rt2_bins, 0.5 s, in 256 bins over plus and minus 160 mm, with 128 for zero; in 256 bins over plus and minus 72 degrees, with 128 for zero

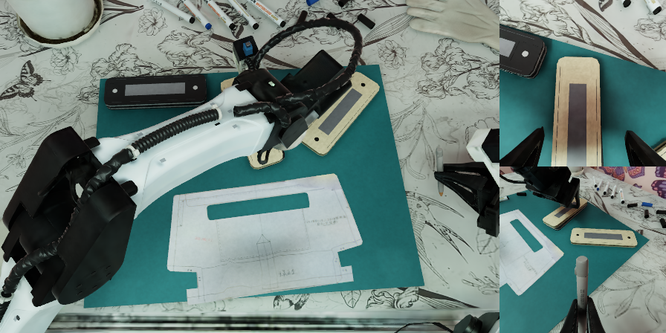R 248 -319 108, 57 68 -47, 77 -64 1, 8. L 395 -62 55, 58 12 -80, 28 -96 5, 77. Camera 23 -24 712, 39 -3 -92, -7 -100 0

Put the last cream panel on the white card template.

0 128 128 128 128 128 128 255 128 128 129 128 128 128 39
